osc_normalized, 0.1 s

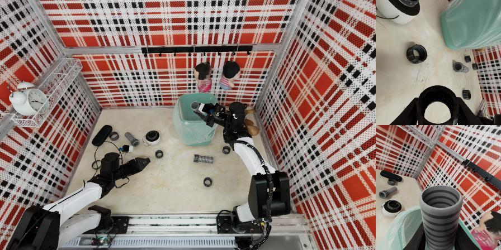R 410 -125 341, 56 83 -3, 69 -45 56, 36. L 264 143 103, 57 -68 -46, -13 -63 77, 45. Camera -129 -86 890, 63 1 -78, 0 -100 -2

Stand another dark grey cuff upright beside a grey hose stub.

[0.083, -0.010, -0.010, 0.023, 0.054, -0.024, 1.00, 0.032, 0.056, -0.017, 0.056, -0.032, 0.035, 1.00]
